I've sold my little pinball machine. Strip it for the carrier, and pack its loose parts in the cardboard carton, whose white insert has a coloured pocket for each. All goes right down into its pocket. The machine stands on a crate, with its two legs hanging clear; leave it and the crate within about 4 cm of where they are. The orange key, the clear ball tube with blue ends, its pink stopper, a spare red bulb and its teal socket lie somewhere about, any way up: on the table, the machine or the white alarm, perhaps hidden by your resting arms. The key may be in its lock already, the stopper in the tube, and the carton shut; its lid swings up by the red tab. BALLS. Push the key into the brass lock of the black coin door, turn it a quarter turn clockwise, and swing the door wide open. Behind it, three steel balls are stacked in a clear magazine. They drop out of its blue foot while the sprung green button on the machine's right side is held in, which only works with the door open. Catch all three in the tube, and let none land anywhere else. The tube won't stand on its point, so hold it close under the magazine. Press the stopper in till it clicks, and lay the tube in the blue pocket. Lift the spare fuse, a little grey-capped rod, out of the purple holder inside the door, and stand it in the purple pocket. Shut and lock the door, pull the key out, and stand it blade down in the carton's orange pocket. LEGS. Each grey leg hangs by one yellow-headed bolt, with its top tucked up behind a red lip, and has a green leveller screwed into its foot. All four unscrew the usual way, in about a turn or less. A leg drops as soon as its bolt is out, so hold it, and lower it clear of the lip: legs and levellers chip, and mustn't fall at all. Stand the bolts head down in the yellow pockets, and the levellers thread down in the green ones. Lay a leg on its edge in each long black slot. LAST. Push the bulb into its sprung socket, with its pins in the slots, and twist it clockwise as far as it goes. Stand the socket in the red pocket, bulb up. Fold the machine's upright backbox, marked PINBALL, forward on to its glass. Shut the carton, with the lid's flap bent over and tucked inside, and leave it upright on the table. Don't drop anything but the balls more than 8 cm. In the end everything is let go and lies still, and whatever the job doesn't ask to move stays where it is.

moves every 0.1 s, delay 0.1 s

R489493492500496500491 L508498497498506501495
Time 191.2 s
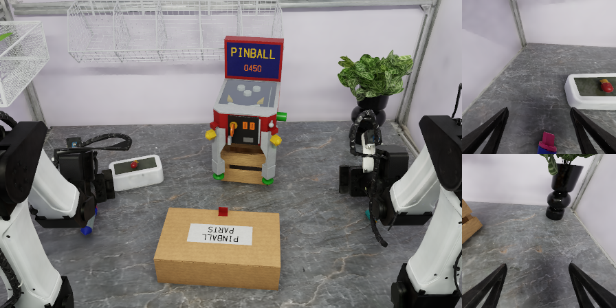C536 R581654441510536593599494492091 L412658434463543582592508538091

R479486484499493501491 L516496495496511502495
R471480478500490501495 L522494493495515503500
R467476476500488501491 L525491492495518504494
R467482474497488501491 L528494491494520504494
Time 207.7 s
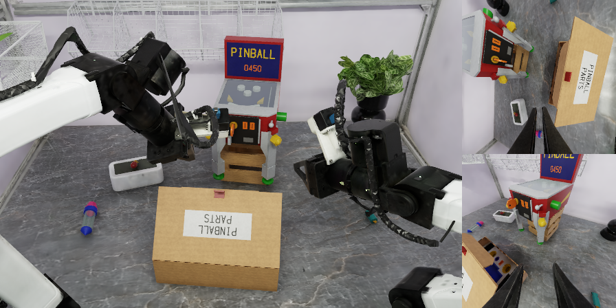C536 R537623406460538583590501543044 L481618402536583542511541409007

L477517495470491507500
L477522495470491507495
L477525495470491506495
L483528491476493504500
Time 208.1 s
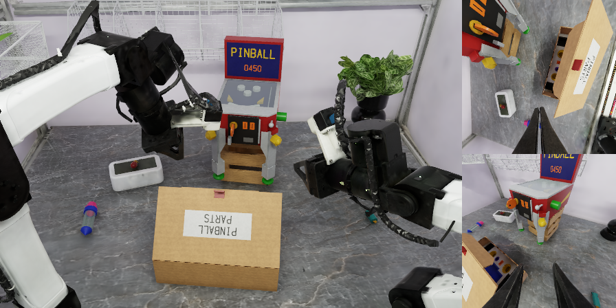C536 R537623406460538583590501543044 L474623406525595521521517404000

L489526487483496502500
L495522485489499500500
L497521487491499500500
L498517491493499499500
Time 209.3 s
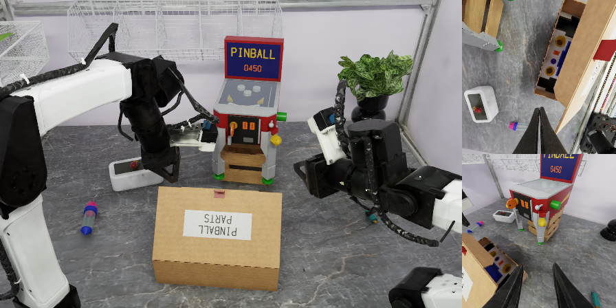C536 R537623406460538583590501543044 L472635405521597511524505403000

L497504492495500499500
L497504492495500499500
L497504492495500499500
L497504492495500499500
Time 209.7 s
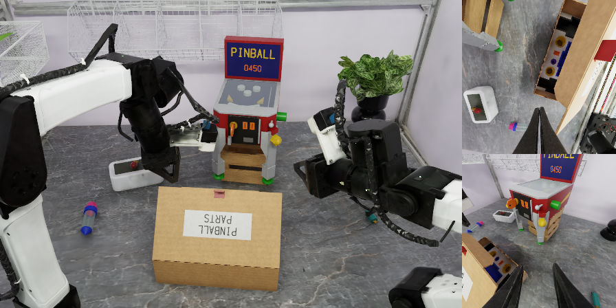C536 R537623406460538583590501543044 L472636405521597510525505403000

L498503493496500500500
L499502494
L499501496
L499500498
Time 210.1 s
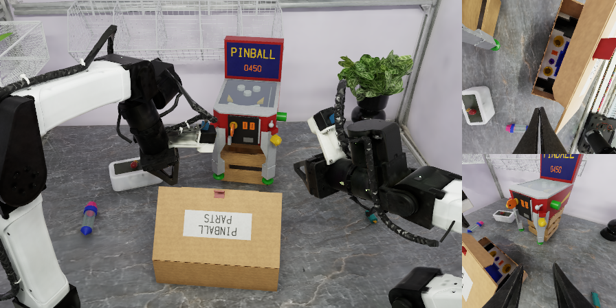C536 R537623406460538583590501543044 L472636404522597508525502403000

hold
hold
hold
hold
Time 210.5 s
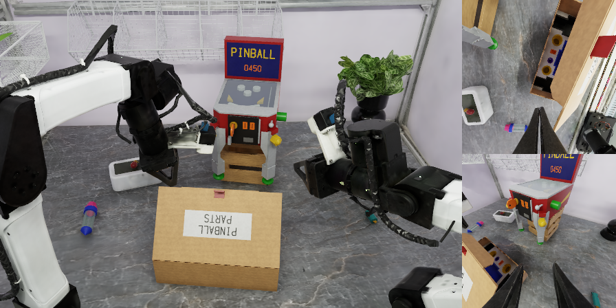C536 R537623406460538583590501543044 L471636403522597507525501403000

L500496487501502500500
L500493473501504499500
L498485462502505498500
L498476459503506497500
L498476456501507497500
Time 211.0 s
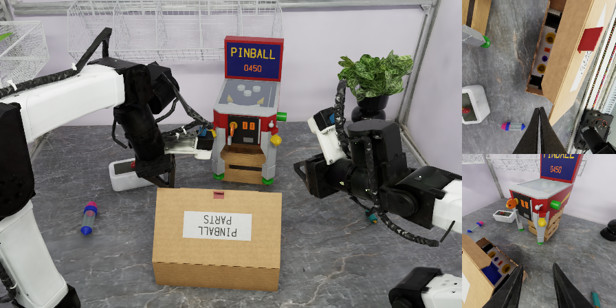C536 R537623406460538583590501543044 L470634397523597508523502403000

L496483453499507498500
L495490451497507499500
L495494449497506499500
L495498449497506498500
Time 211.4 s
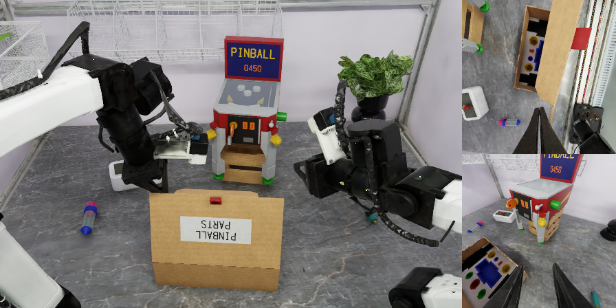C536 R537623406460538583590501543044 L470628384527596508515504401000

L495501450498505498500
L495505452498505498500
L496507455498505497500
L496511461498504497500
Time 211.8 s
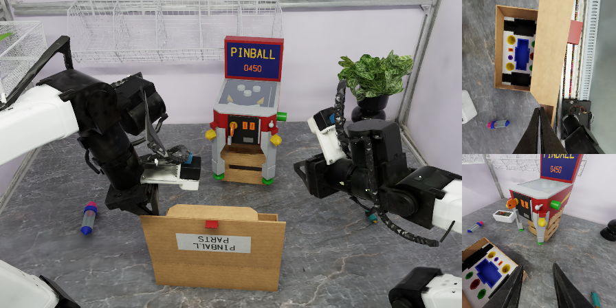C536 R537623406460538583590501543044 L467629366529596504505502400000

L497512467499503497500
L499511474499502497500
L502506485
L503505491
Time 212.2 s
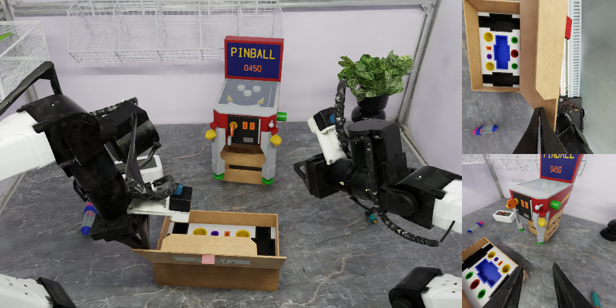C536 R537623406460538583590501543044 L465633356529596500500500400000

L504506493501500497500
L504507492501501497500
L504505493502501497500
L504504495502500497500
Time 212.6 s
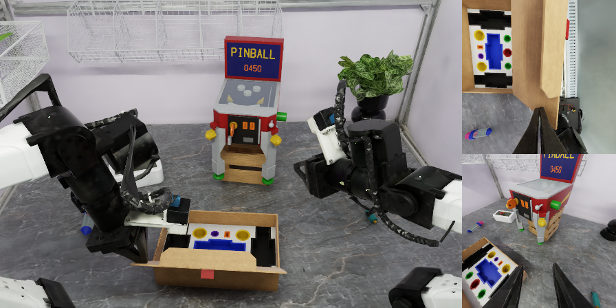C536 R537623406460538583590501543044 L465636353530596499499499400000

L504504496502500497500
L504504497502500497500
L504504497502500497500
L504502499502499498500
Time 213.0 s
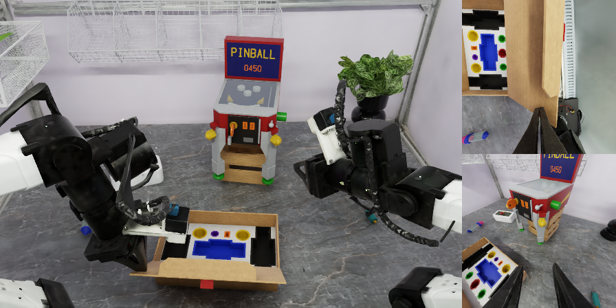C536 R537623406460538583590501543044 L465637351530595498498499400000

L504500501502499498500
L504499503502499498500
L504499503503499498500
L504499503503499498500
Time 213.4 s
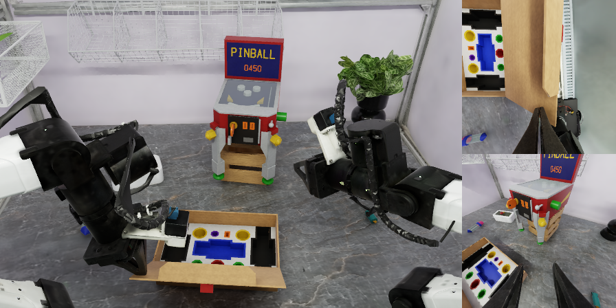C536 R537623406460538583590501543044 L465638350531595498497498400000

L504499503503499498500
L503499504502499498500
L501499504
L501500503
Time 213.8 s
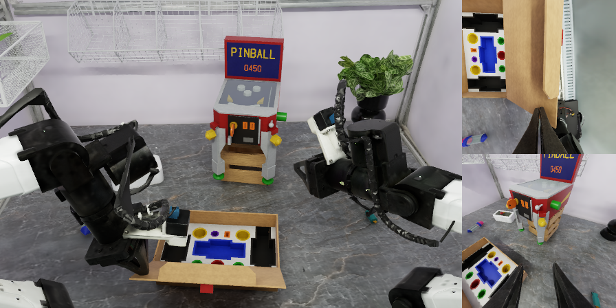C536 R537623406460538583590501543044 L466638350532595499498500400000

hold
hold
hold
hold
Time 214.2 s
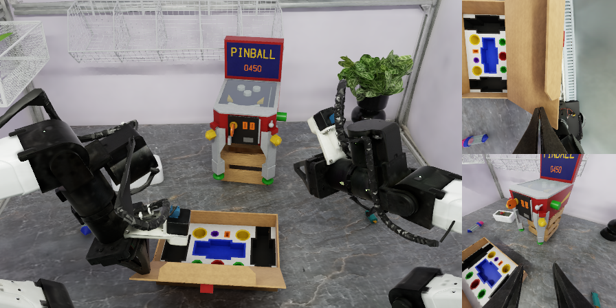C536 R537623406460538583590501543044 L466638350533595500498500400000

R496500501502501495500 L499487508501499500500
R492499503504502491500 L498474516
R490496505506503487500 L498463522501498499500
R492495509507506485500 L499465528501497497506
R494494511508507484500 L497474528499497495506
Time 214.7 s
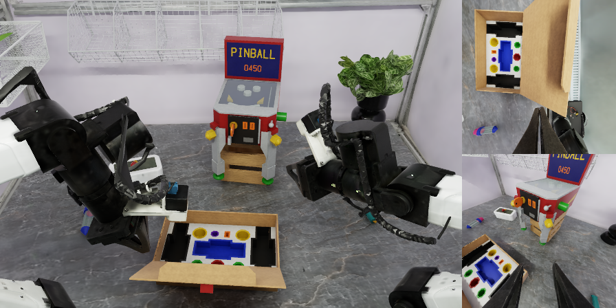C536 R532623406460539583589493546044 L466630358534594505504504400000

R496493510509508484500 L497479528499496494506
R497493511509508483500 L500479530499496491506
R497494510509508483500 L504477532501496489506
R497492511510508484500 L505478533501495489500
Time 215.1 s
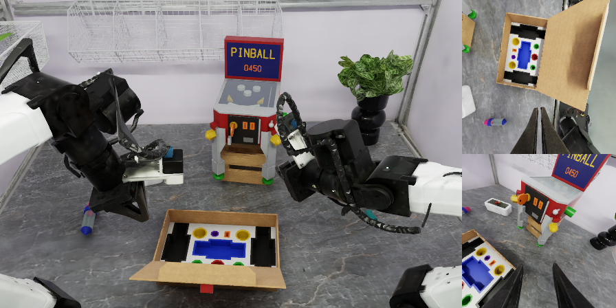C536 R527624407470540586586473542044 L464624371538592510517504401005

R496493510509508483500 L507478535502495488500
R496494510509507483500 L508476538502494487500
R496493509509507483500 L508476540503493486500
R496493509509507483500 L508475542504493486505
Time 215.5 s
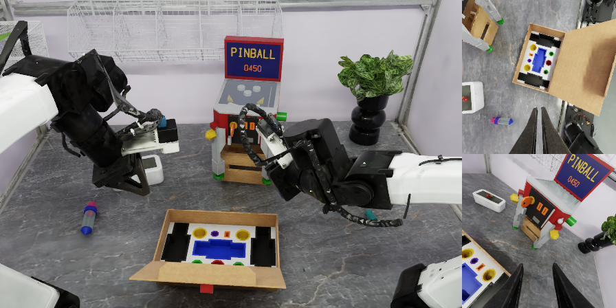C536 R524623409478538590582458538044 L464620382543589515526503404005

R495493509509507483500 L508475542504493486505
R495494509509507483500 L508474542504493486500
R496494508509507483500 L508474543504492486500
R495494508509507482500 L508474544503491486500
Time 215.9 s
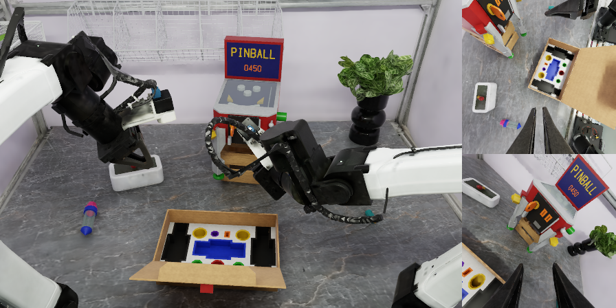C536 R520623411486534593575443533044 L464615395549584522536504407009

R495493508509507482500 L507474543503490486500
R495493508509507482500 L507474545503489486507
R495494507508507482500 L506474545503489486507
R495494507508507482500 L506474545504489486500
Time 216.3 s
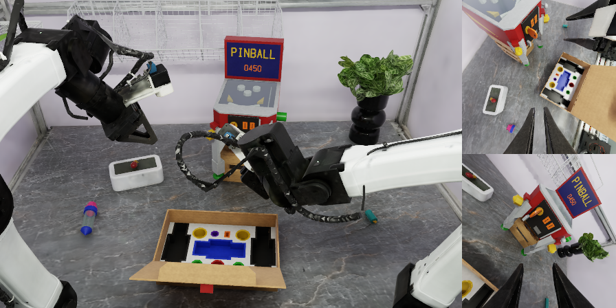C536 R515622413494529596566429526044 L464610408553579530547502412013

R492494507509507480495 L506479532503493488500
R490495508510507477495 L506485518502496491500
R488495508511508475500 L506488509502499493500
R488494508511508474500 L505489506502500495500
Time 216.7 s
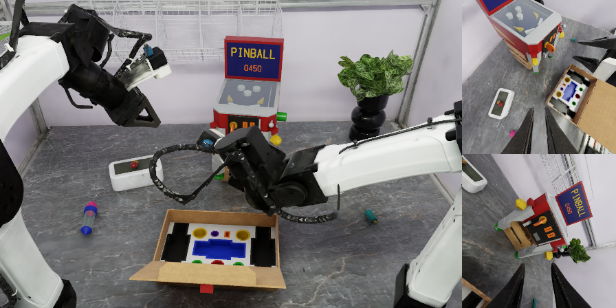C536 R510621415501522598552416518040 L465607417556575536555500416015

R488492508512508474500 L504490505502501496500
R489490508512508474500 L504490504501501496500
R488490508512508474500 L503492504501501496500
R487490507512509474500 L502496503
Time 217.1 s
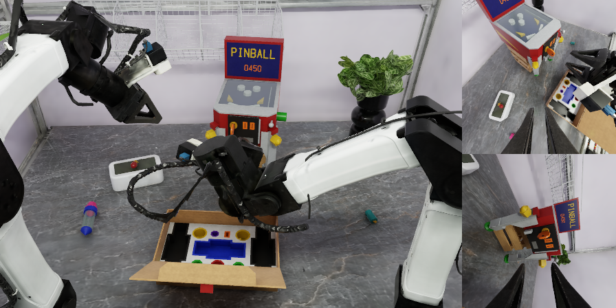C536 R504621417508510599529405507040 L466605418558573537555500416015

R492490511509508480500
R497490513507507486500
R503489514505506491500
R504491514504505494500
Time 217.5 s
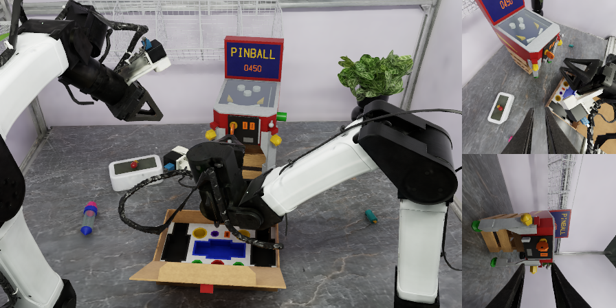C536 R499619420512498599510401497040 L466605418560571537554498416015

R505496514502505494500
R504500513501504494500
R503502513501504495500
R503503513501503495500
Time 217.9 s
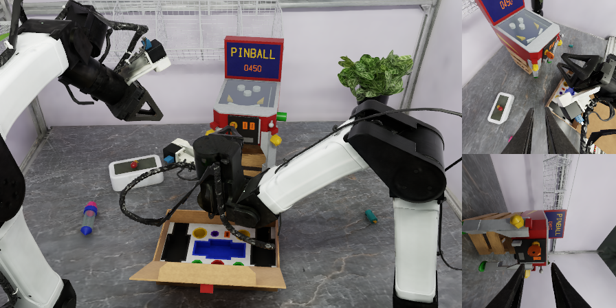C536 R500617423515495599507400494040 L466605418560571537554498416015

R502505511500503495500
R502504508500502496500
R501504505500501497500
R501505505
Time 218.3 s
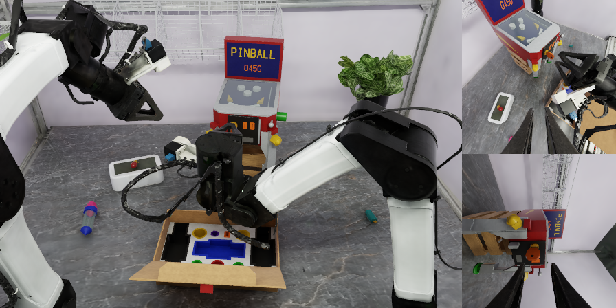C536 R500616424516493599505400493040 L466605418560571537554498416015

R502506505499501497500
R502508505499502497500
R501507504499501497500
R500505502
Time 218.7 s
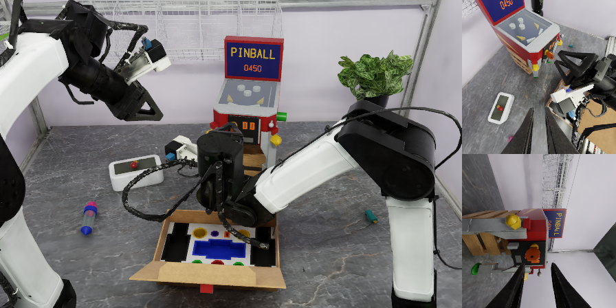C536 R501617425517493598503400493040 L466605418560571537554498416015

hold
hold
hold
R501500506500500506500
R500501510501500510500
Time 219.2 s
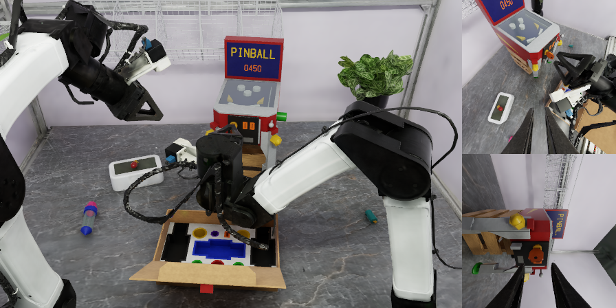C536 R501618426517494598502400493040 L466605418560571537554498416015

R500501510501500510500
R500503510501499507500
R499504508500499504500
R499504508
